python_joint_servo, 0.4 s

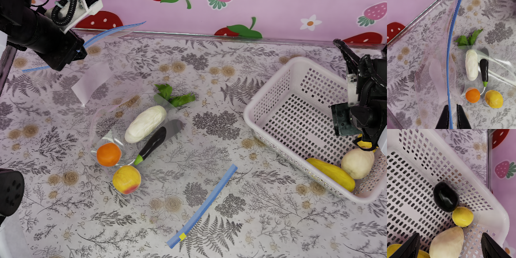R joints 0 92 72 -38 15 -15, 404 -358 161, 51 -29 -81, 4 -93 36, 68. L joints -4 115 142 -91 16 34, 420 229 311, 40 -29 -87, -66 -75 -5, 8. Camera -17 4 839, 48 0 -88, 5 -100 2
right.servo_j([-0.007, 1.605, 1.262, -0.669, 0.269, -0.255])
right.gripper.move(0.068)
left.servo_j([-0.070, 2.007, 2.478, -1.583, 0.271, 0.592])
left.gripper.move(0.008)

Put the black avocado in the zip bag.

right.servo_j([-0.089, 1.582, 1.202, -0.585, 0.138, -0.467])
right.gripper.move(0.073)
left.gripper.move(0.000)
